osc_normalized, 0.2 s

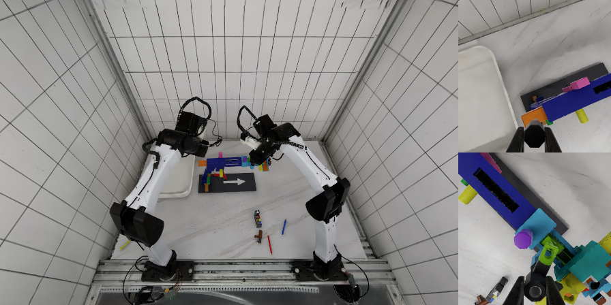R 390 -51 244, 25 30 -92, 73 -68 -2, 18. L 405 180 303, 57 -16 -80, -33 -94 -4, 14. Camera -120 61 893, 65 0 -76, 0 -100 0

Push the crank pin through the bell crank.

[0.002, 0.000, 0.002, 0.000, 0.000, 0.000, 1.00, 0.000, 0.000, 0.000, 0.000, 0.000, 0.000, 1.00]
